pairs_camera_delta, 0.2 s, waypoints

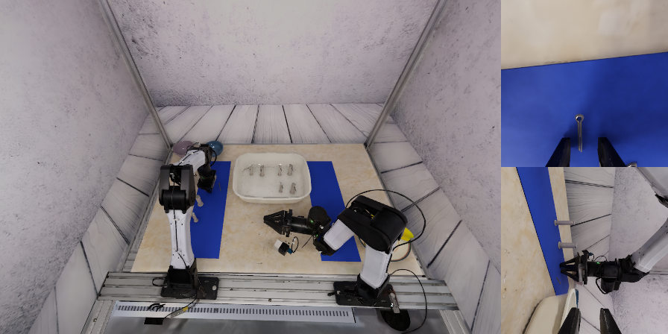R 64 200 795, -97 -11 20, -7 -67 -74, 14. L -198 108 1035, 4 65 76, 13 -75 64, 21. Camera 862, -4 -65 -76

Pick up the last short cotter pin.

R: position x=+0 y=+0 z=+0 grip=+1 | L: position x=+0 y=+7 z=+3 rotation rx=+0.0 ry=+0.1 rz=+0.1 grip=-6
